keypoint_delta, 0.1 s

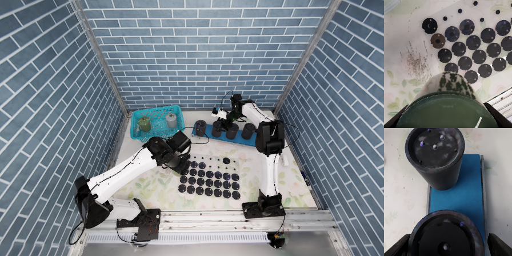R 165 766 643, -59 80 11, 21 1 98, 83. L -69 682 331, 16 95 26, 85 0 -52, 78. Camera 883, -1 78 63, 100 1 0

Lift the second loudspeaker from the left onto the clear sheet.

R500500499505500525495500475 L500500500490500506510500494
